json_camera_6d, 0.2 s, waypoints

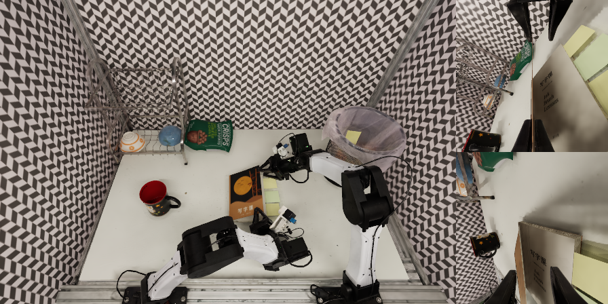R 144 80 963, -78 26 57, 60 55 58, 35. L 107 214 858, -22 -64 74, 56 54 63, 2. Camera 877, -1 -63 -77
{"right": {"position": [0.144, 0.080, 0.963], "rotation": [0.158, -0.796, 0.584, 0.604, 0.546, 0.581], "gripper": 0.035}, "left": {"position": [0.107, 0.214, 0.858], "rotation": [0.801, -0.548, -0.241, 0.557, 0.536, 0.634], "gripper": 0.002}}

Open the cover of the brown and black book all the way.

{"right": {"position": [0.159, 0.065, 0.957], "rotation": [0.312, -0.844, 0.435, 0.588, 0.532, 0.609], "gripper": 0.036}, "left": {"position": [0.096, 0.205, 0.846], "rotation": [0.703, -0.627, -0.336, 0.686, 0.471, 0.555], "gripper": 0.000}}
